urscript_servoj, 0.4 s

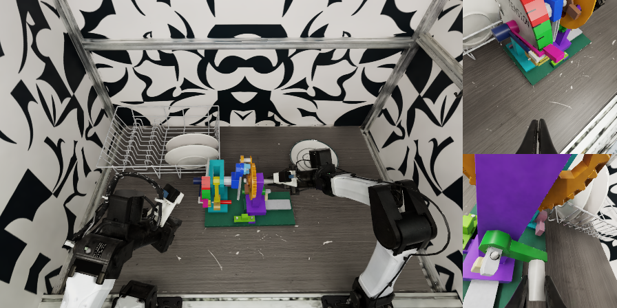R joints 13 106 58 1 -57 -71, 375 -80 115, 19 89 -41, 89 1 45, 16. L joints -11 38 52 -61 20 16, 172 207 227, 52 -48 -70, -61 -79 9, 0. Camera -125 73 887, 63 -2 -78, -1 -100 1
servoj([0.2206, 1.8417, 1.0063, 0.0241, -0.9866, -1.2351]) # right
rq_move(210) # right
servoj([-0.1886, 0.6626, 0.9076, -1.0721, 0.3560, 0.2782]) # left
rq_move(255) # left

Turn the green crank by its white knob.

servoj([0.2229, 1.7402, 1.0080, -0.0172, -1.0117, -1.2237]) # right
rq_move(253) # right
